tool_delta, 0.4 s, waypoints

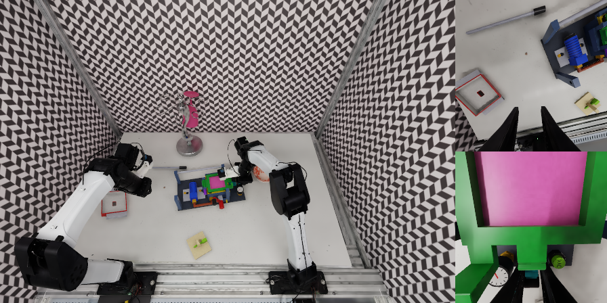R 43 842 502, -25 97 -3, -16 -1 99, 24. L -325 712 392, 6 97 25, 97 0 -26, 34. Camera 880, -1 77 63, 100 1 0

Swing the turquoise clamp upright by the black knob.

R506502463496502510517 L500500500500500500499
